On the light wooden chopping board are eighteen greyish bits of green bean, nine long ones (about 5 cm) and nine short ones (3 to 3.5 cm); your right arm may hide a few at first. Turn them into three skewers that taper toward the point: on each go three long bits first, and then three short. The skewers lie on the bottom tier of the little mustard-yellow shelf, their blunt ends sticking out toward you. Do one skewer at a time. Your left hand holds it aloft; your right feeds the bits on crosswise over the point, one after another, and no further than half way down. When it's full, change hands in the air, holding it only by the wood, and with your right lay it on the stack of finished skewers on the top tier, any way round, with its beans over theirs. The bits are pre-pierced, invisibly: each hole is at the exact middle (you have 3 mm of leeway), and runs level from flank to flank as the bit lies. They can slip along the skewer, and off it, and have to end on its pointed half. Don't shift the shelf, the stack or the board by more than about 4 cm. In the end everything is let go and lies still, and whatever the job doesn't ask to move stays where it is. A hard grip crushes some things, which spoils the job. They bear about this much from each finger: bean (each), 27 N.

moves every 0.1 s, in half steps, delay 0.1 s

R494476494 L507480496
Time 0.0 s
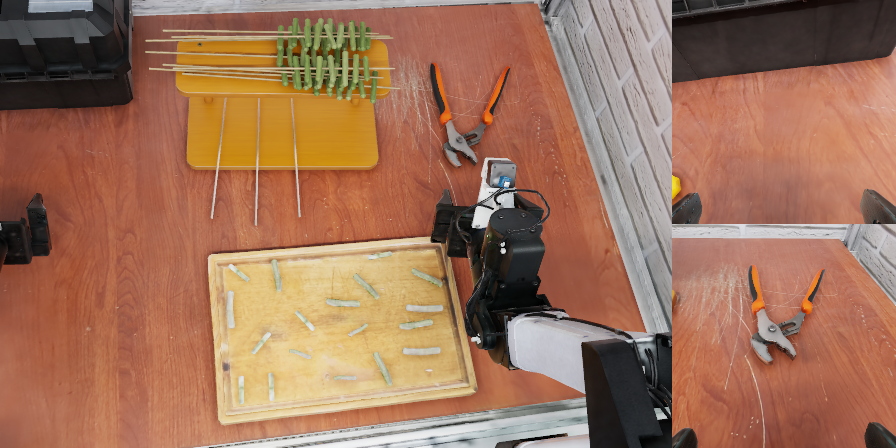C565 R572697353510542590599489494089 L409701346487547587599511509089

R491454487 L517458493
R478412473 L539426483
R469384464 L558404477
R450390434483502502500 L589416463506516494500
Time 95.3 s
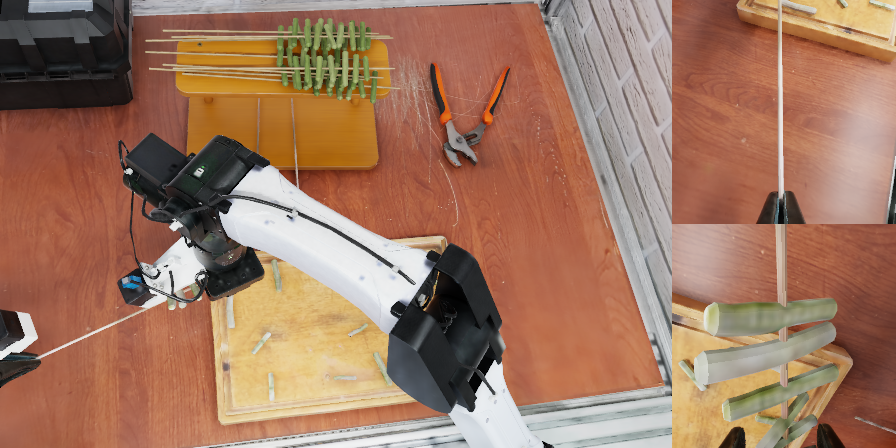C565 R484694316497600497452501588049 L433691290565567535548500412001

R506498506 L493514490494502510499
R507496510505500497500 L492516489492502511499
R509496509504500495500 L490516490492502511499
R514496513504500495500 L490516490492502511499
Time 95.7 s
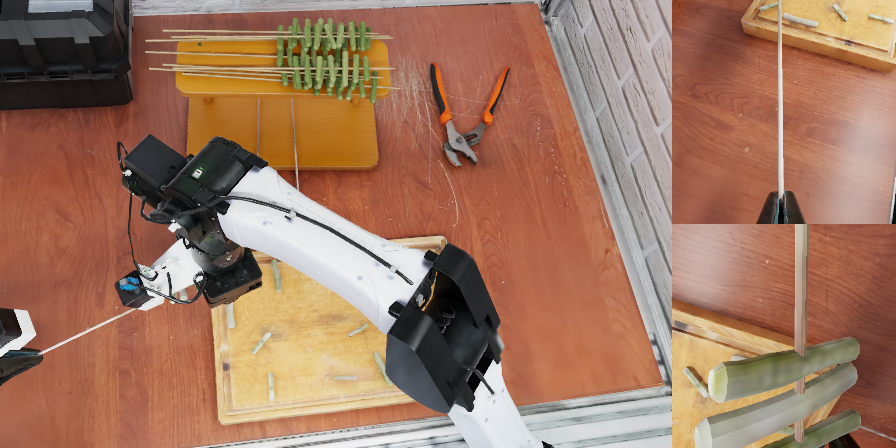C565 R484694315496600496452501588050 L433691290565567536548500412001

R518496517 L491514491493502508499
R523500517494502515500 L494510494495500507499
R526502513483500532500 L495506496
R527500512479498557500
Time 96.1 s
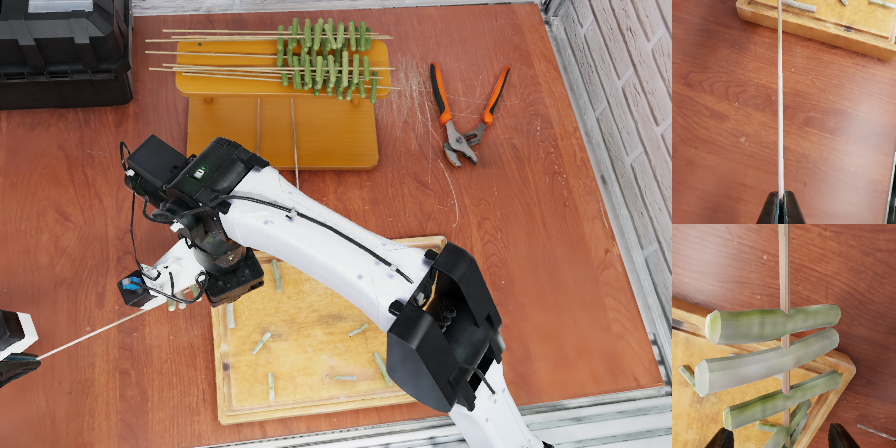C565 R487698316496600492453505588050 L432693288562571533548499412001

R511480517482494580500
R488466516508484594500
R467462515534476600500
R458460516554472600500
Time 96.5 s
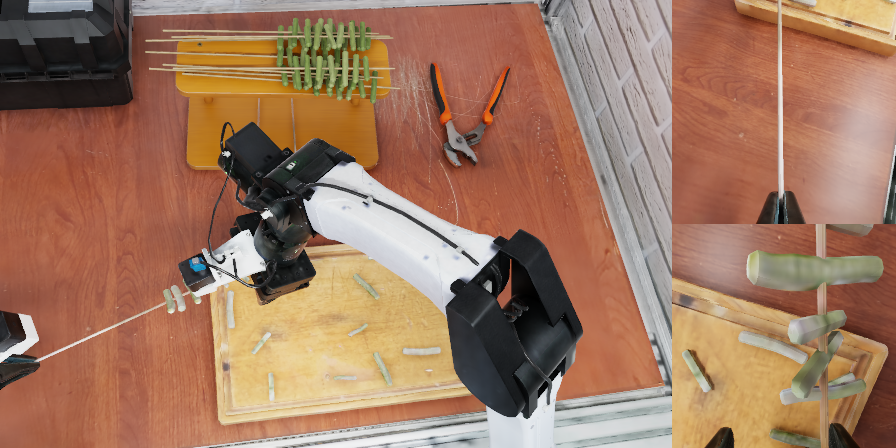C565 R495701316465592486454496589050 L432693288562572533548499412001

R451454522567470602500
R450448529566472596500 L500498504
R452444529561474587500 L498498505
R456440524552478574500 L497498506
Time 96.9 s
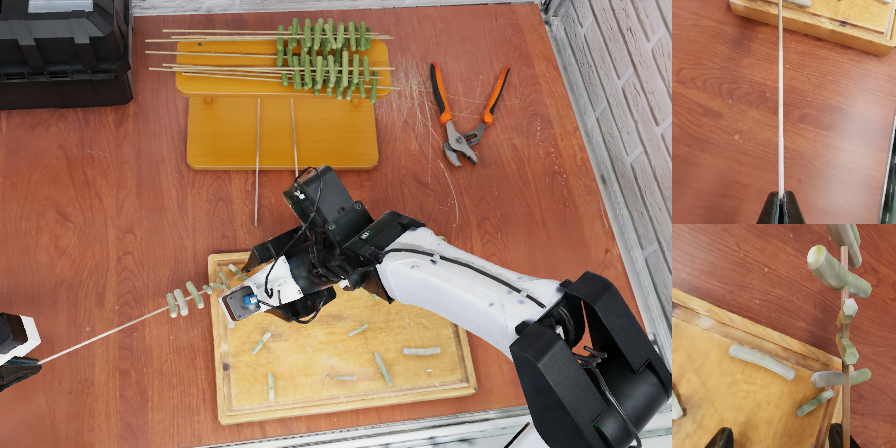C565 R493703317430571503456454577050 L433693288562572532547499412001

R463438520545480562500 L498498505
R469438514536484549500 L500498504
R474440512529486537500 L500498504
R483450511522492527500
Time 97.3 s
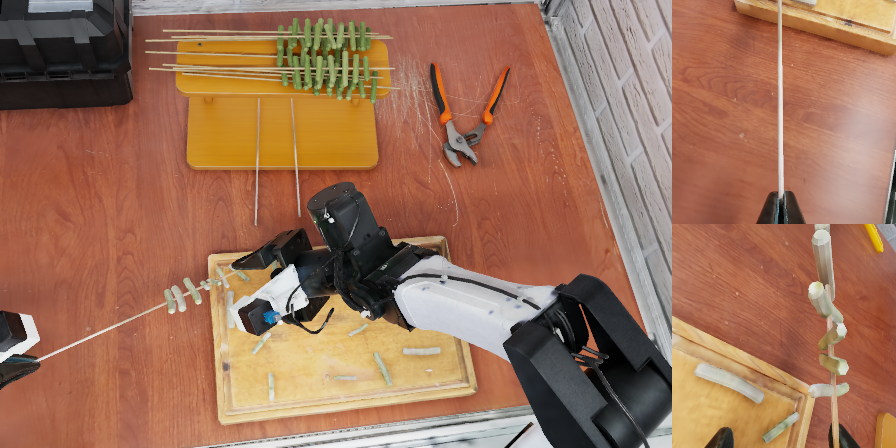C565 R489700318418557506462438568050 L432693288561572533548499412001

R491460509517494518500 L504496498
R497468506512498514500 L504496498
R500474504510498510500 L504496498
R502476504507498510500 L504496498
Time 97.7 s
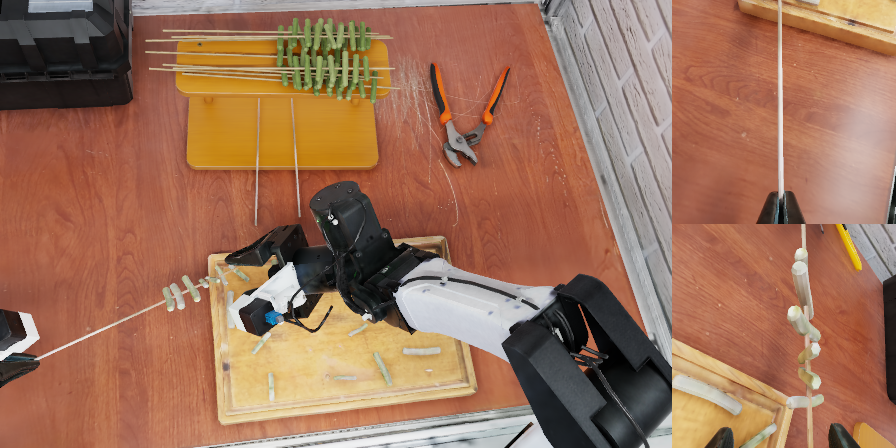C565 R488698318415553507464433565050 L432693289561572533548499412001

R500478504507498508500 L504498498
R500482504506500506500 L504498498
R500490500 L504498498
hold
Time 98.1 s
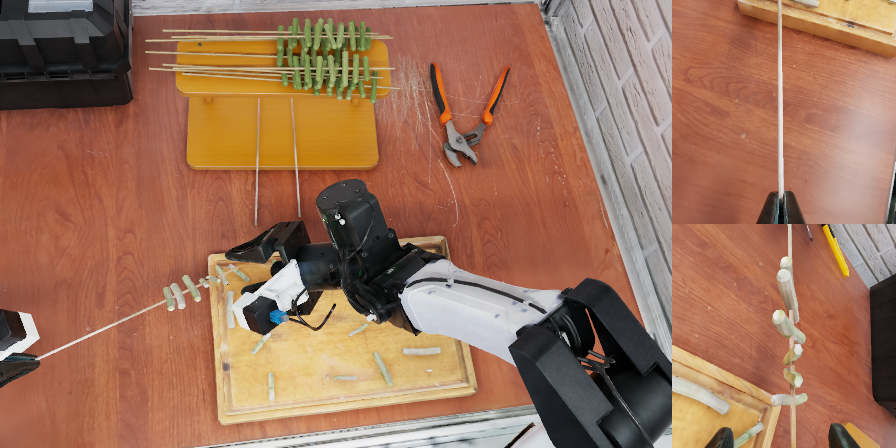C565 R488695319413549508466430563050 L432693288562571533548499412001

hold
hold
hold
hold
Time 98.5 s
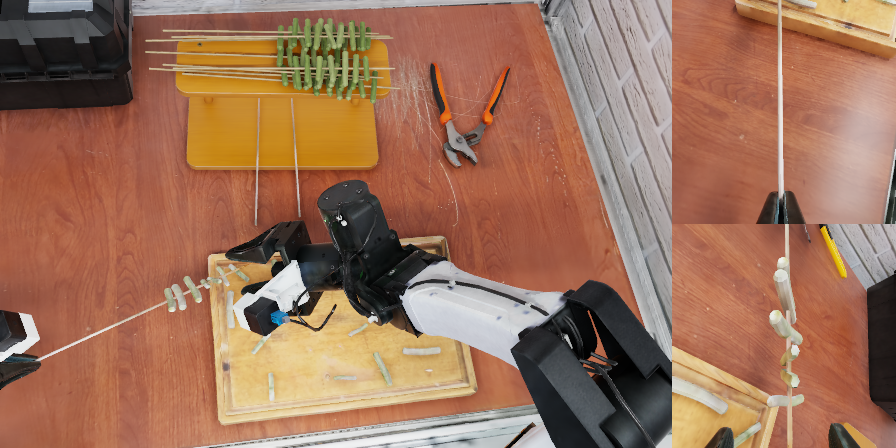C565 R488695319413549509466430563050 L433693288562571533548499412001

hold
R500502500499500498460
R500502500499500498460
R500502500499500498468
R500502500499500498489
